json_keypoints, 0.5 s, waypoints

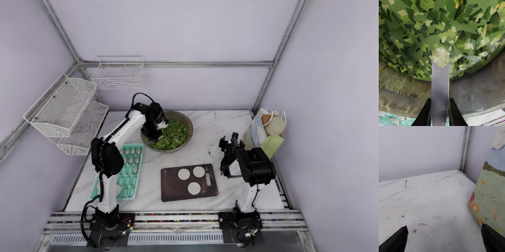R 412 -328 83, 92 -33 -19, -33 -94 2, 93. L 377 132 137, 3 -2 -100, -65 -76 0, 19. Camera -131 -60 876, 64 -1 -77, -1 -100 0
{"right": {"points": [301.5, -288.3, 106.1, 431.1, -274.8, 81.7, 393.8, -381.0, 84.5]}, "left": {"points": [374.2, 134.5, 256.8, 365.0, 117.7, 136.7, 389.9, 147.1, 136.9]}}

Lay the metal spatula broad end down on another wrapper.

{"right": {"points": [301.5, -288.3, 106.0, 431.1, -274.8, 81.8, 393.8, -381.0, 84.5]}, "left": {"points": [213.4, 56.9, 272.9, 224.0, 24.9, 156.5, 246.1, 51.5, 156.3]}}
